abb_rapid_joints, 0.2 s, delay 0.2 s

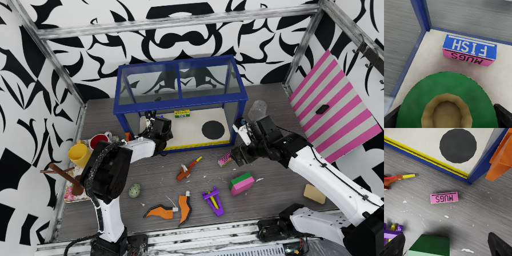R joints 24 66 54 -47 -3 -2, 263 -178 177, 45 26 -85, 46 -89 -2, 95. L joints -26 114 64 1 -29 -31, 462 173 51, 72 20 -67, 27 -96 0, 94. Camera -93 30 889, 56 -4 -83, -10 -99 -3
T_ROB_R: MoveAbsJ [24.3,65.7,54.1,-47.2,-2.8,-2.1], vmax, fine, tool0;
T_ROB_R: g_MoveTo 94.7;
T_ROB_L: MoveAbsJ [-26.3,114.3,63.8,1.2,-29.3,-30.5], vmax, fine, tool0;
T_ROB_L: g_MoveTo 94.3;

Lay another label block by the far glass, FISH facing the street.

T_ROB_R: MoveAbsJ [24.5,65.9,38.1,-23.0,-3.4,-0.6], vmax, fine, tool0;
T_ROB_R: g_MoveTo 95.2;
T_ROB_L: MoveAbsJ [-31.5,101.8,59.5,-12.3,-31.2,-32.4], vmax, fine, tool0;
T_ROB_L: g_MoveTo 95.2;
